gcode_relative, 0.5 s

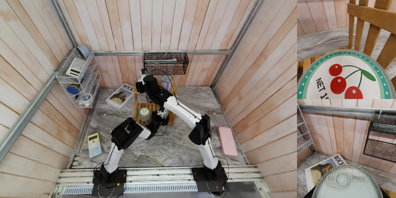R 500 95 323, 90 33 -29, 35 -94 1, 73. L 407 -52 64, 85 -44 -28, -46 -89 -1, 82. Camera -114 67 890, 63 -1 -78, -2 -100 -1

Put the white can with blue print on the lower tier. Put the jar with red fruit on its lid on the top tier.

T1 G91 G1 X0.1 Y0.4 Z6.7 A0.1 B0.0 C0.1 S44.6
T2 G91 G1 X-0.6 Y-0.1 Z5.8 A-0.1 B0.2 C-0.1 S44.4
